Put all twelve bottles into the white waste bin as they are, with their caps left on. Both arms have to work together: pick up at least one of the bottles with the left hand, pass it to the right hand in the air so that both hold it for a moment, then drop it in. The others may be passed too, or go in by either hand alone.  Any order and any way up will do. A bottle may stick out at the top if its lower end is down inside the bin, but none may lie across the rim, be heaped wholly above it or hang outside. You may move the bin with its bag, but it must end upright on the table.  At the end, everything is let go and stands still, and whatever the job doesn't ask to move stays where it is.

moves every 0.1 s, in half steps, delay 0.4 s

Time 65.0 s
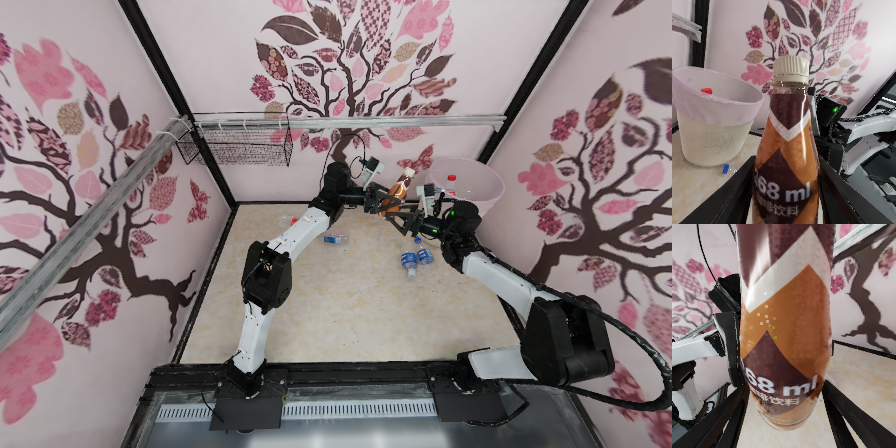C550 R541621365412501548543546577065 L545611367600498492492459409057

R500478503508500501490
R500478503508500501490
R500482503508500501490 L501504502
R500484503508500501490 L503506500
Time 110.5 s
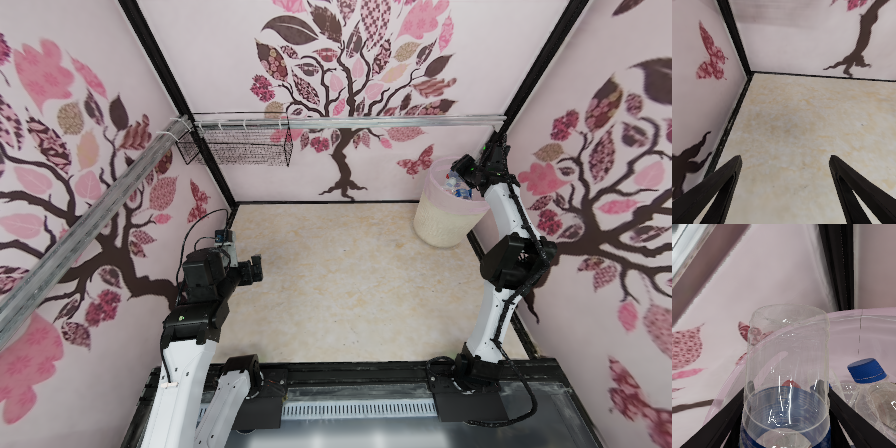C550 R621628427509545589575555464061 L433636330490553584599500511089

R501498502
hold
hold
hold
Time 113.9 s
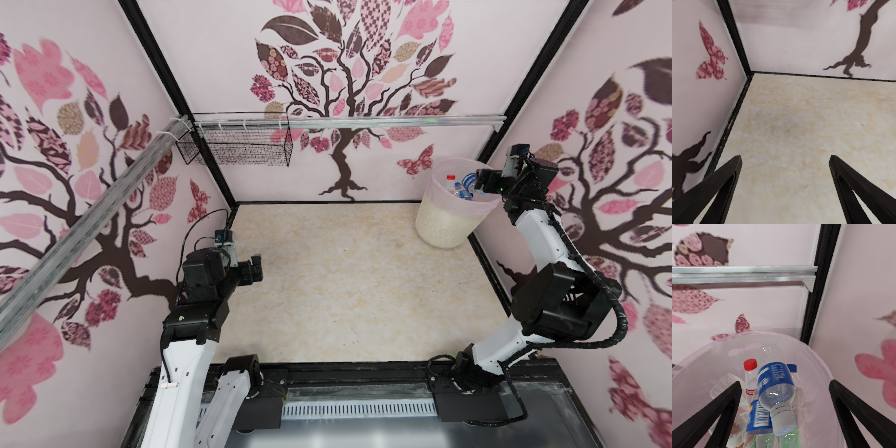C550 R630611400515525596599499485088 L433636330490553584599500511089

R379520403482484507500
R391520418484482506500
R420522441487486503500
R440524459487488503500
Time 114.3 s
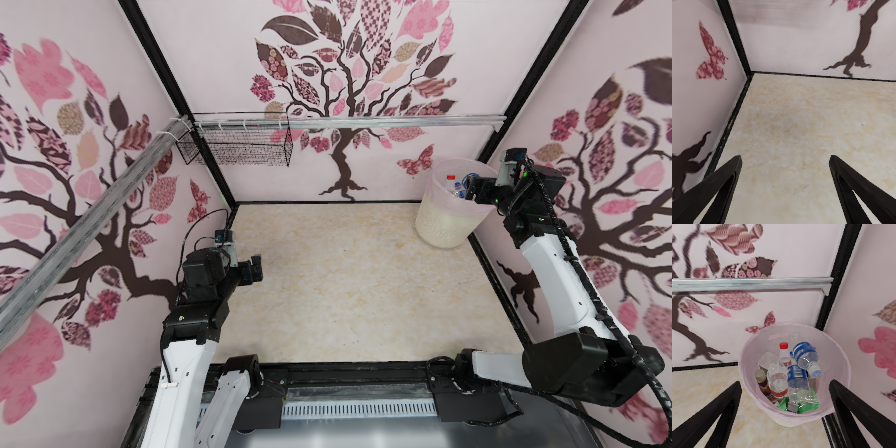C550 R608602379508525596600499492088 L433636330490553584599500511089

R468530480487494503500
R486532493487500503500
R497532500487502503500
R498530501488502505500
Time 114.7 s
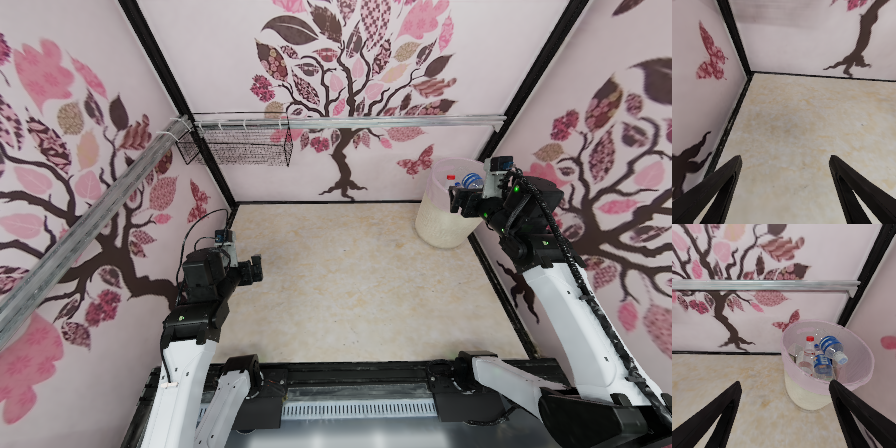C550 R590598365497525597600499504088 L433636330490553584599500511089

R496528501490502503500
R496526501490502503500
R497526503491500502500
R500520503493500501500
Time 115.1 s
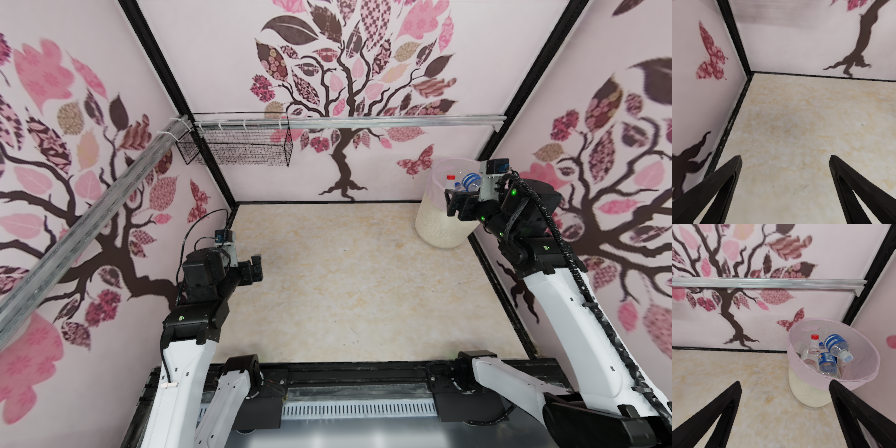C550 R587598364495526596600499506088 L433636330490553584599500511089

R500514503
R498506504
R500502503
hold
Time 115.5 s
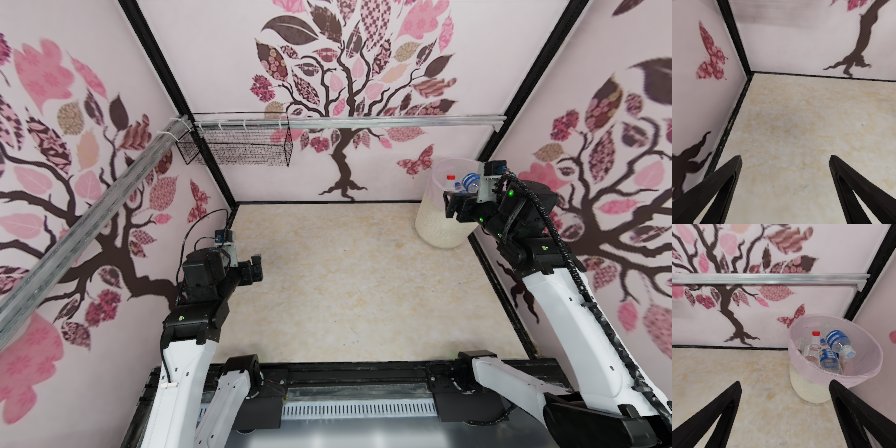C550 R587600363495528596600500505088 L433636330490553584599500511089

hold
R500496500
R500496500
R498496501
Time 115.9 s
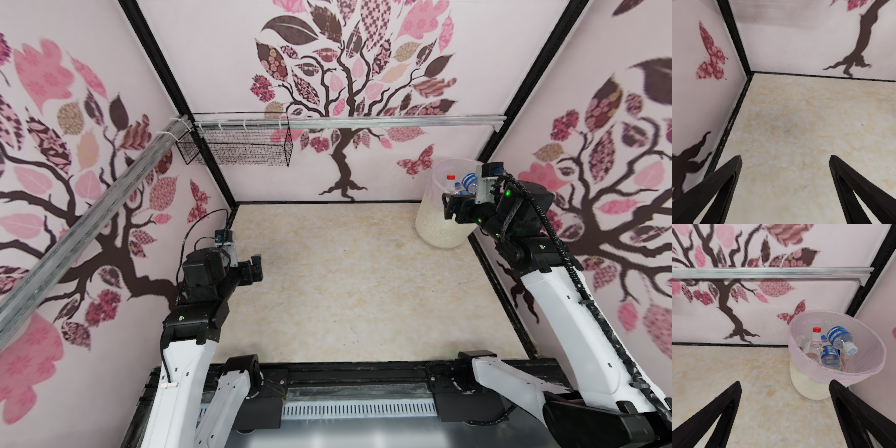C550 R587602364495531595600500505088 L433636330490553584599500511089

R497496500
R498496501
R500496500
R500496500
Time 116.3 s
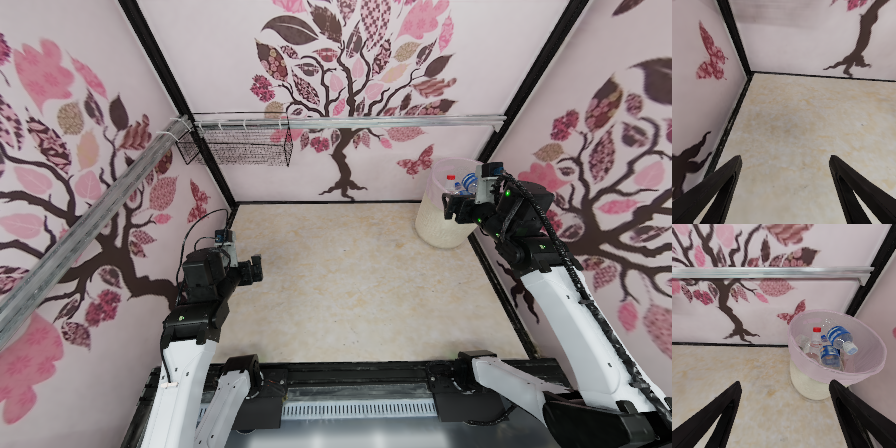C550 R587602364495531595600500505088 L433636330490553584599500511089

R500496500
R500496500
R500496500
R500496500
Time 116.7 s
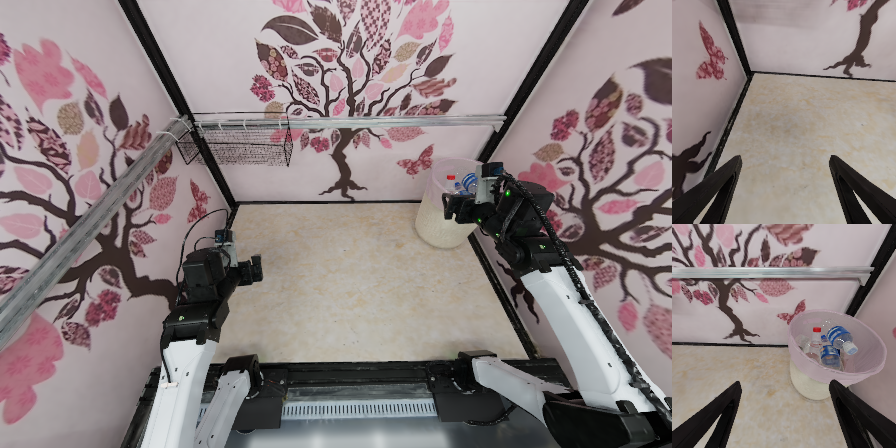C550 R587602364495531595600500505088 L433636330490553584599500511089

R500496500
R500496500
hold
hold
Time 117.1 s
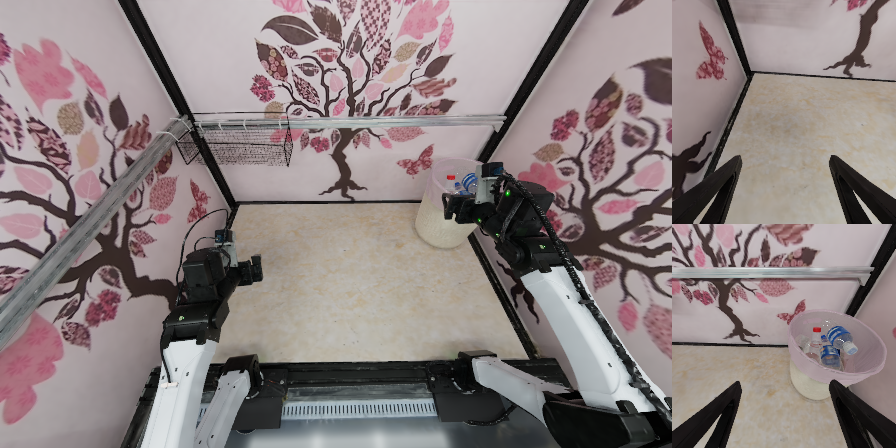C550 R587602364495531595600500505088 L433636330490553584599500511089

done
